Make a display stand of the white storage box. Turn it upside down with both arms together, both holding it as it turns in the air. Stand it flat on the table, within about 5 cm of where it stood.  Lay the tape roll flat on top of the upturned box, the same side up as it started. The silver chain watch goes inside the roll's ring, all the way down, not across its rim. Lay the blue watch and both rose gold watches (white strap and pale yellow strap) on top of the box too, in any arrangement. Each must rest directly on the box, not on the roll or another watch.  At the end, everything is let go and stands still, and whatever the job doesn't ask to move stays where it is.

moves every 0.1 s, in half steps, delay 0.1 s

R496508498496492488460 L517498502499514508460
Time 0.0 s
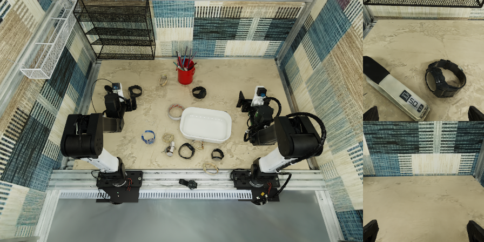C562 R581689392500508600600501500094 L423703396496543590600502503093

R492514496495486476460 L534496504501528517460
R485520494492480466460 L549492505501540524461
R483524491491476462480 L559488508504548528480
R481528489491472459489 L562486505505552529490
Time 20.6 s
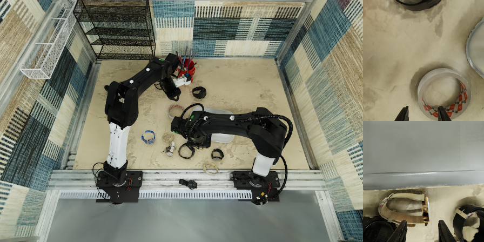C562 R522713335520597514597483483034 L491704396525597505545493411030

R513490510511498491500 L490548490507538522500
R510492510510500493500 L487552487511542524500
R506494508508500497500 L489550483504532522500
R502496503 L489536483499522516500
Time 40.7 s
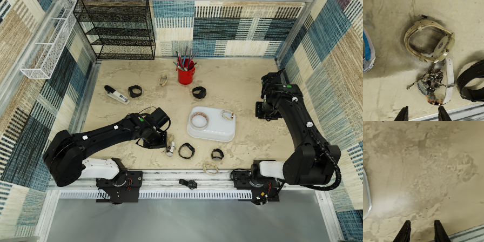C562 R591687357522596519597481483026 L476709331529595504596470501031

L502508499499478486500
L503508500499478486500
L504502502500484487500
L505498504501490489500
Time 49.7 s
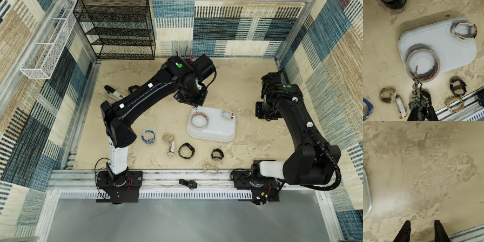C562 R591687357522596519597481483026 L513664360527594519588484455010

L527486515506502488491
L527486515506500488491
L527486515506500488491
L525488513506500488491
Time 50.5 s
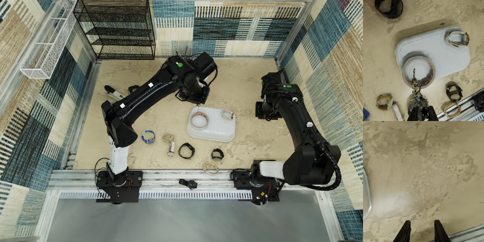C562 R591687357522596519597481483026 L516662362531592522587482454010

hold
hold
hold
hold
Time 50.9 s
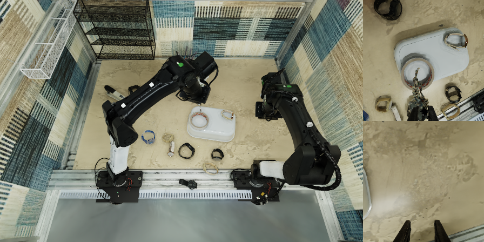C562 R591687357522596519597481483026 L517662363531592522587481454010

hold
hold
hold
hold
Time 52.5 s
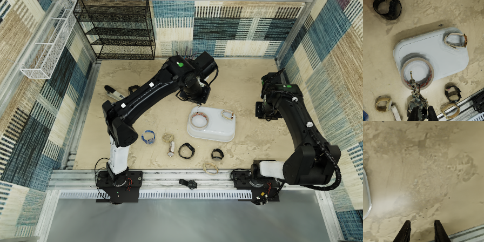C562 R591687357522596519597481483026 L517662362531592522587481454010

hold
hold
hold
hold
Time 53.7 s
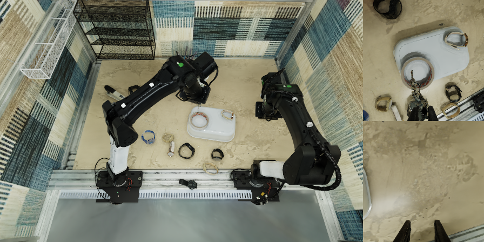C562 R591687357522596519597481483026 L517662362531593522587482454010

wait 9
L515520483496500505492
L530542470493500510492
L533552464491500512492
L529578478486500518492
L513598497485496524492
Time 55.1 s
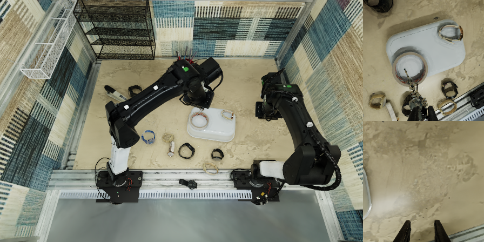C562 R591687357522596519597481483026 L521667356529594517586482453010

L506584508489496521492
L502586509489496521492
L502584509490498520492
L499592508487498523492
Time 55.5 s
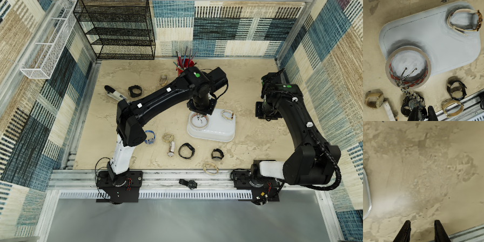C562 R591687357522596519597481483026 L522680356518598510588489454009

L499602508485498524492
L498600517487498523492
L494594522486498521492
L494578522488498517492
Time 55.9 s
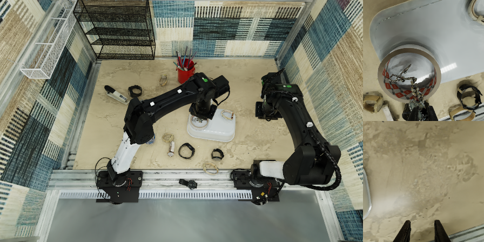C562 R591687357522596519597481483026 L522692358508600504589495456009

L496566521491500515492
L500540513495502509492
L503518508
L504508505
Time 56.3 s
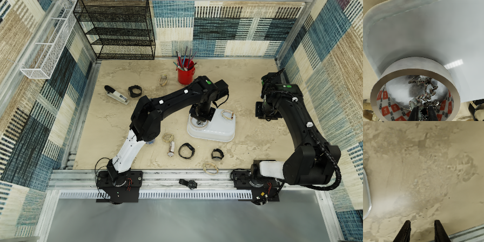C562 R591687357522596519597481483026 L521700359502600501590498457009

L504506505
L501508504498502504514
L501508504498502504512
L498508501498502504509
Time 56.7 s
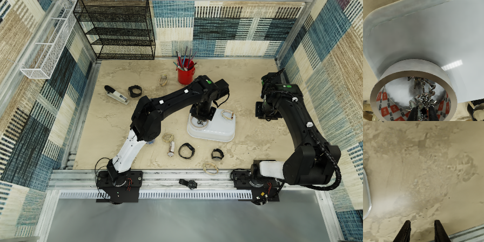C562 R591687357522596519597481483026 L522699360503600501590498456021

L494508499
L494496499
L500500500
L500500500
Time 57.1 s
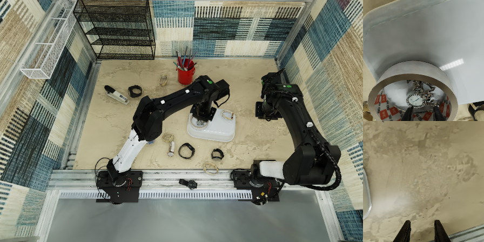C562 R591687357522596519597481483026 L521699360501600500590499455020

hold
hold
hold
hold
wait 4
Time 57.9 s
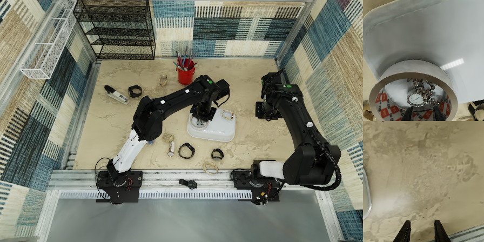C562 R591687357522596519597481483026 L521700360501600500590499455020

hold
hold
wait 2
L500468503505500491500
L501438504511498481500
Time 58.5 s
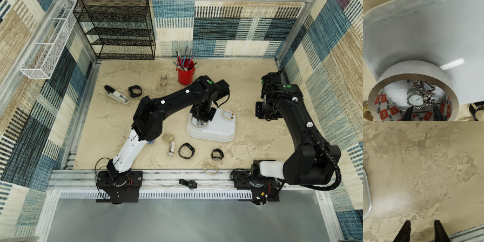C562 R591687357522596519597481483026 L521700360501600500590499455020

L501426504514498479500
R471500492498500501523 L483404498516502478516
R442502484498500501523 L464400490513508480516
R419502477498500501512 L444408480509512485509
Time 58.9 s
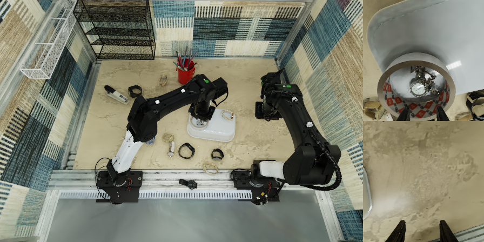C562 R588687356521596519597481485048 L518693358507600504589496455036

R439502476 L456428486509510488500
R444502473497510502500 L447450487509516488500
R441502469497512502500 L436468489509522488500
R424502467495508504500 L420476488510528487500
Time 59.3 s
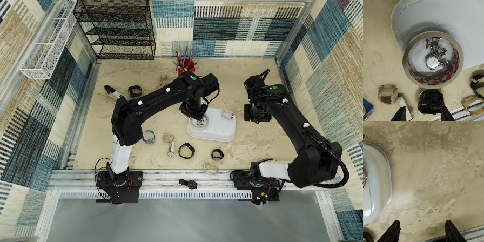C562 R576688353519596519598483487048 L508687355509600505586495450036

R443502475497508502500 L446466499512524483500
R445504477495510504500 L456468501514526479500
R438506475494510502500 L454480500514530479500
R420506471492508503500 L437494493511532481500
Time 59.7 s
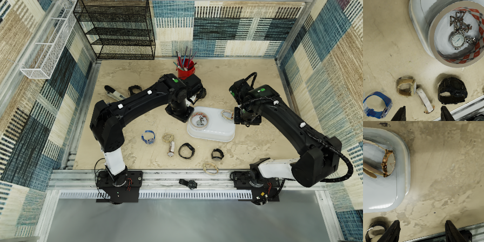C562 R563688349517597518598485489048 L494687354513599507580494440036

R439508476494510502500 L456488499511526481500
R442508474494512505500 L463488498511530479500
R437508470494510505500 L464498495513532477500
R419506467492506506500 L446508489511534479500
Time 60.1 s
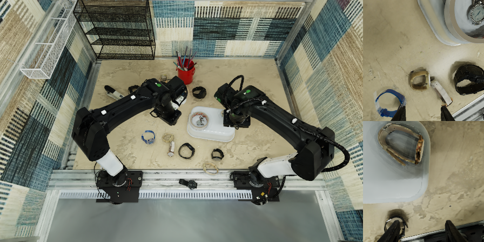C562 R552688346515597518599487489048 L483690352518598507572492432036

R436508473491506505500 L464498492511528481500
R438508472490508503500 L469496496513532477500
R436508469490508503500 L466502496513534477500
R419508464491506505500 L449512489510536477500
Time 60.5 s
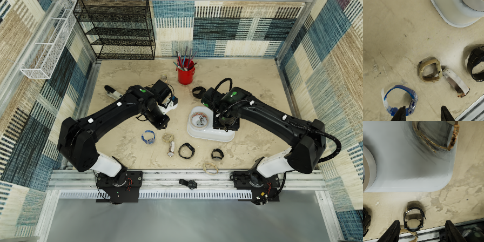C562 R542688344512598516599489489048 L474693350523597506565490425036

R441510469491506502500 L467500493511530481500
R441510469491508502500 L474500492511534479500
R436510469491508502500 L471504492513536477500
R420512465490504503500 L453514488512536476500
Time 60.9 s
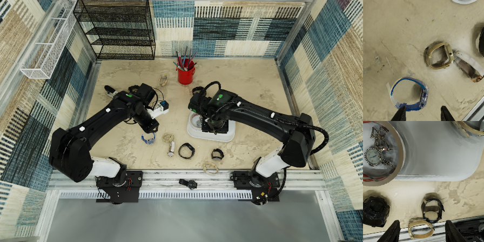C562 R530689340510598515599492489048 L465697348528596504556487418036

R441512469491504502500 L470504490511532479500
R444520470490506500500 L484512495511536479500
R438524469491506502500 L489522496513538477500
R422530467491504502500 L481538492510538477500
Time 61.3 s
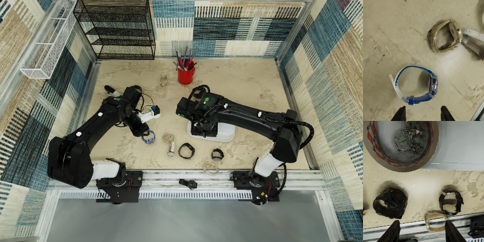C562 R518690336507599512599494489048 L456704346535594501545484412036

R441528472491502502500 L492524496513532480500
R441530475492504503500 L508504504512526483500
R436534473492504503500 L520490510512518486500
R418540469492502503500 L519486508507512487500
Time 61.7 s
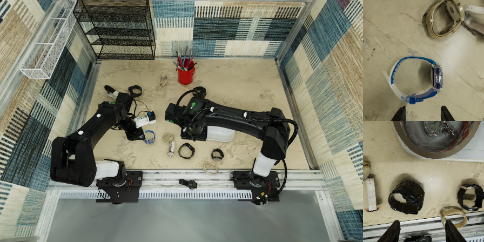C562 R510693334506599511599496489048 L454707345538593500536485408036

R438536472492502503500 L518488507506508488500
R441536475492502503500 L516488505504506489500
R439536474492502503500 L512488506505504491500
R428538472492502503500 L508490504504502495500
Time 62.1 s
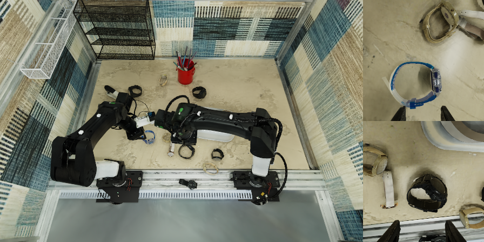C562 R498698330502600509599499490048 L456706345541591499532485406036

R442540471493500500500 L504492505
R458542474493502500500 L501494504
R470540480493502500500 L501494504
R472540484493502500500 L501494504
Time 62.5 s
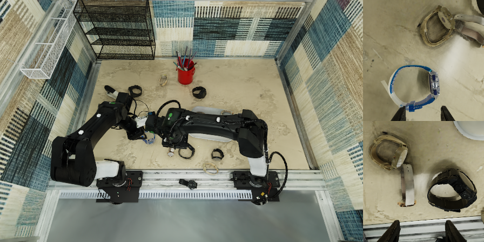C562 R491703328501600507599500490048 L456706345542591499531485406036

R474540482 L499494506
R477536483 L500496503
R479532483
R482528483496500501500
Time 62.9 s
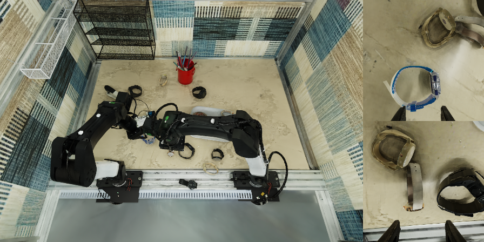C562 R488706327500600507599501490048 L456705346542591501531486406036

R483528485
R486530485
R491532485495500496500
R495530484494500495500
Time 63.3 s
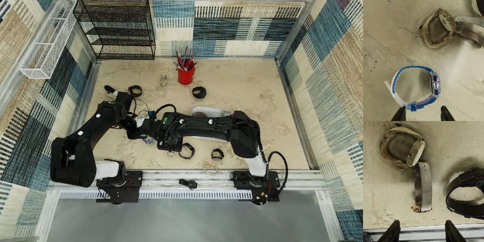C562 R486708327498600507599503490048 L456705346542591501531486406036

R498524484494500495500
R501522484495500494500
R501520484495500494500
R502520486495500494500
R502520486495500494500
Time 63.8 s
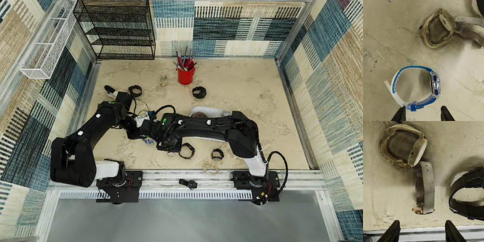C562 R486709326498600506599502490048 L456705346542591501531486406036

R501516489
R501508492
R502502496
hold
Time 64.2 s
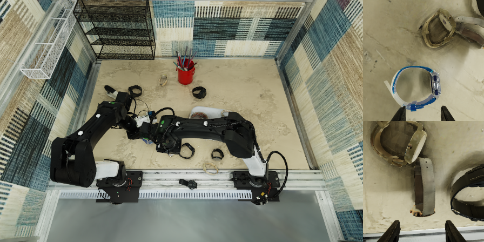C562 R486711325500600505599501490048 L456705346542591501531486406036

hold
hold
hold
hold
hold
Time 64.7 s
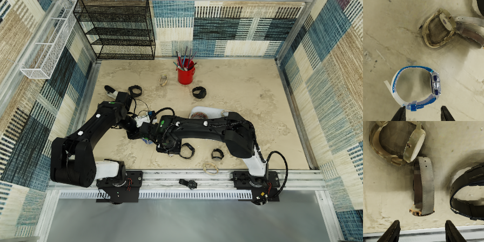C562 R486711325500600504599500490048 L456705346542591501532486406036

hold
R500520500501498502500
R499542498
R499554498500496500500
R502558499
R497544500501494502500
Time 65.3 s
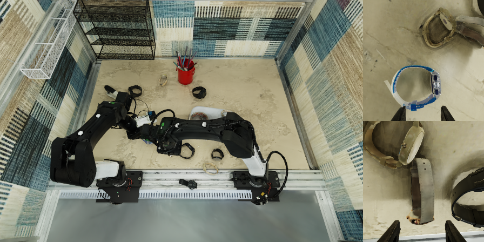C562 R486716325501600504599500490048 L456705346542591501532486406036

R500532500
R498520501
R500516500
R502514499
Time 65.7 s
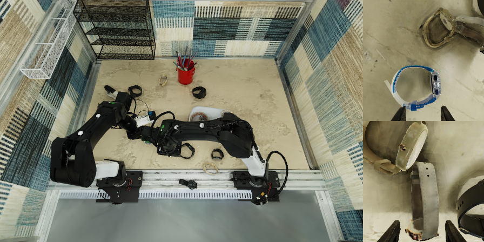C562 R486718325499600505600501490048 L456705346542591501532486406036

R504514499
R506514498
R506514498
R504510499499498498460
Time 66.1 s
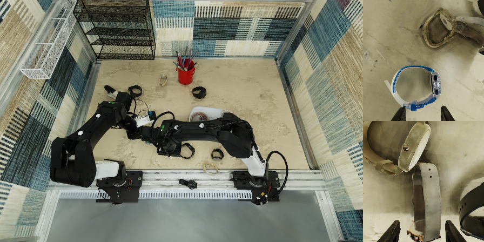C562 R486719325499600505600501491048 L456705346542591501532486406036

R503506500500498500460
R500502500500500500472
R500502500500500500472
R500502500499500498472
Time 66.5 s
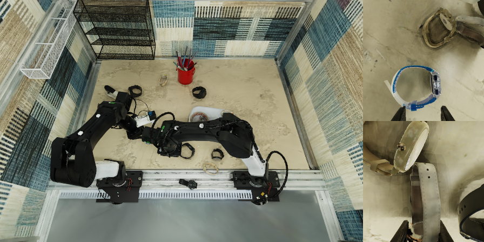C562 R486720325499600505600501492030 L456705346542591501532486406036

R500500500
R500492500
R500484500
R500460500
R500436500
R504394505500492500490
R512362509501484502490
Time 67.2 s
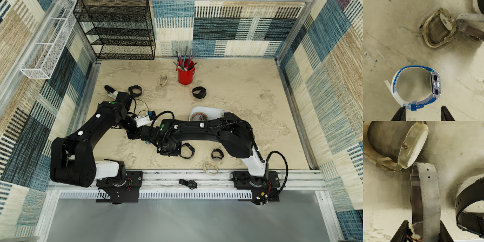C562 R485715325500600504600500493030 L456705346542591501532486406036

R543358530500468500490
R573360552501456502490
R590382565500454500490
R590402567501456502490
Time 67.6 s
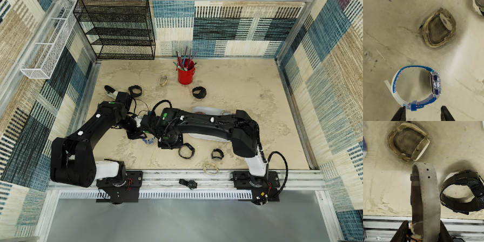C562 R491698331499600504599500510030 L456705346542591501532486406036

R578424556500456500490
R575442548498454501490
R578454549498452501490
R574460547500456503490
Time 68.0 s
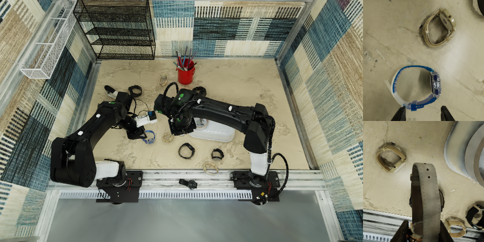C562 R502692340500600503595499530030 L456705346542591501532486406036

R575464551501456504490
R572466551502452506490
R563470545502456506490
R562470548502454509490
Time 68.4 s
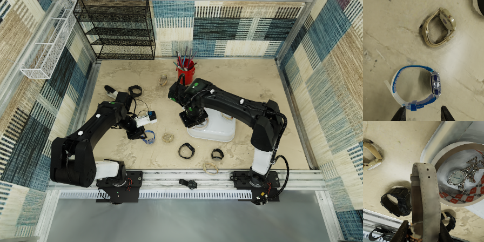C562 R515691350501600501586499550030 L456705346542591501532486406036

R561472549502452509490
R553472543502456509490
R554472547505454509490
R557472547505450509490
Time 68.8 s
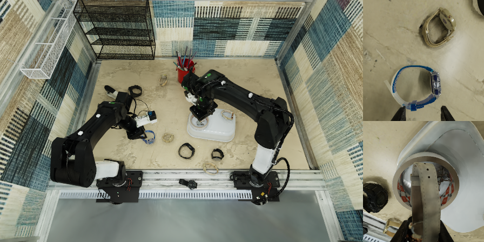C562 R523691358501600499577500564030 L456705346542591501532486406036

R545472536505458509490
R549472541505454509490
R546472537505452509490
R537472532506458511490
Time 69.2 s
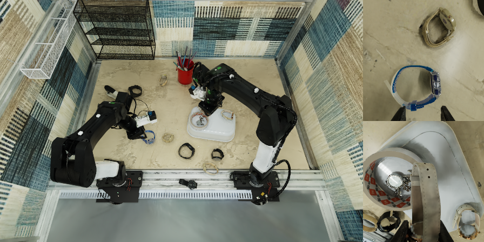C562 R532691364500600498561501579030 L456705346542591501532486406036

R533476530506462511490
R525480526506462511490
R521484524505466509490
R519486521505470509490
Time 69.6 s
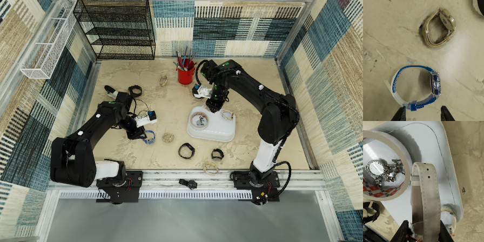C562 R538691369499600498544502590030 L456705346542591501532486406036

R511486514503480508490
R506492511502480509490
R503496508502480509490
R506502508500480507490
